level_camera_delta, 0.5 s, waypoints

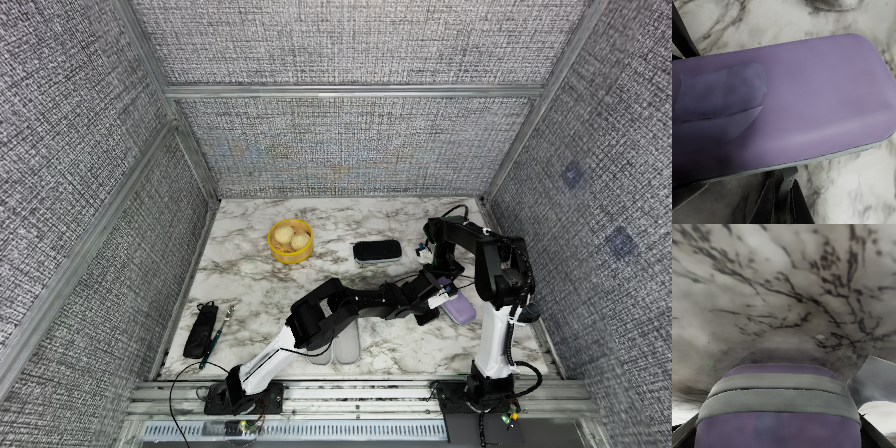R 339 875 451, 11 96 -26, 90 2 43, 82. L 305 883 373, 68 71 19, 27 0 -96, 11. Camera 905, 0 77 63, 100 1 0

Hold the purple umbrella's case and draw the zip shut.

R500500506503499500510 L500494500499499498499
